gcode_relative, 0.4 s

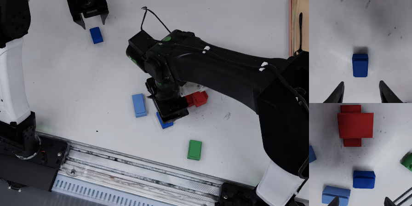R 177 -24 75, 0 0 -100, -80 -60 0, 67. L 403 257 69, -1 0 -100, 55 -84 -1, 52. Camera -97 -71 720, 40 11 -91, 25 -97 -1

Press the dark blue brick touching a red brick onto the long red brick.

T1 G91 G1 X-0.4 Y0.2 Z-0.4 A0.0 B0.0 C0.0 S68.1
T2 G91 G1 X0.0 Y0.0 Z0.0 A0.0 B0.0 C0.0 S52.0
